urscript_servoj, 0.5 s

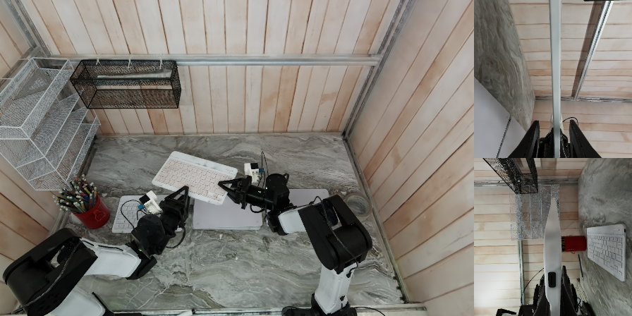R joints 23 104 40 62 -45 89, 361 -25 181, 39 92 -3, -3 -2 -100, 6. L joints -40 91 21 69 -18 -91, 338 89 178, 93 -37 -3, 3 0 100, 31. Camera -119 -60 908, 63 -2 -78, -2 -100 0
servoj([0.4000, 1.8232, 0.7068, 1.0799, -0.7792, 1.5493]) # right
rq_move(238) # right
servoj([-0.6950, 1.5870, 0.3643, 1.1984, -0.3140, -1.5877]) # left
rq_move(171) # left

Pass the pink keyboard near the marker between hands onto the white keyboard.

servoj([0.4012, 1.8226, 0.7068, 1.0816, -0.7729, 1.5524]) # right
rq_move(255) # right
servoj([-0.6731, 1.6126, 0.3900, 1.2240, -0.2765, -1.5834]) # left
rq_move(255) # left
